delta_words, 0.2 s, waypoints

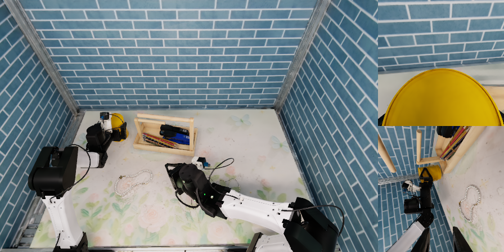R -73 706 389, -60 40 69, 23 92 -32, 29. L -356 775 672, 9 22 97, 100 1 -9, 92. Camera 884, 0 76 65, 100 0 0

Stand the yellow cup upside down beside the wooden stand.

R open 1 L down 20 tipnear 1 close 41
